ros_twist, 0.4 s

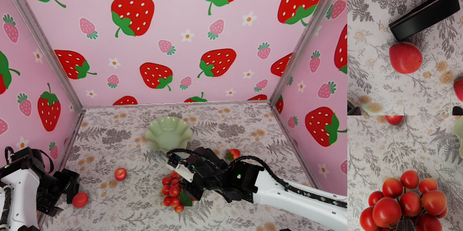R 205 13 182, 31 55 -77, 87 -50 -1, 4. L 194 413 136, 11 -6 -99, 92 -37 12, 91. Camera -48 43 804, 67 -2 -75, -4 -100 -2

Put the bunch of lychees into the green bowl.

right_twist: {linear: {x: 0.249, y: 0.024, z: 0.067}, angular: {x: -0.05, y: 0.03, z: -0.41}}
right_gripper: {position: 0.000}
left_twist: {linear: {x: 0.000, y: 0.000, z: 0.000}, angular: {x: 0.00, y: 0.00, z: 0.00}}
left_gripper: {position: 0.091}
